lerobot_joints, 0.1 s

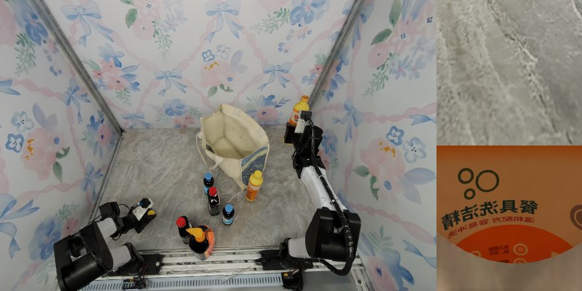R joints -9 83 62 10 -3 0, 469 -377 313, 97 -11 -19, -12 -99 0, 47. L joints 31 75 13 -14 47 72, 205 280 14, 51 -56 -66, -74 -67 -1, 31. Camera -90 -32 918, 61 -1 -80, -3 -100 -1
{"right_j1.pos": -9.5, "right_j2.pos": 82.6, "right_j3.pos": 62.0, "right_j4.pos": 9.9, "right_j5.pos": -3.4, "right_j6.pos": -0.4, "right_grip.pos": 51, "left_j1.pos": 31.4, "left_j2.pos": 75.0, "left_j3.pos": 13.1, "left_j4.pos": -14.0, "left_j5.pos": 47.1, "left_j6.pos": 72.4, "left_grip.pos": 34}

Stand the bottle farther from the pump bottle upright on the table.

{"right_j1.pos": -13.5, "right_j2.pos": 86.8, "right_j3.pos": 57.3, "right_j4.pos": 23.0, "right_j5.pos": -7.7, "right_j6.pos": -0.7, "right_grip.pos": 3, "left_j1.pos": 31.5, "left_j2.pos": 75.1, "left_j3.pos": 13.4, "left_j4.pos": -15.9, "left_j5.pos": 48.7, "left_j6.pos": 73.6, "left_grip.pos": 0}
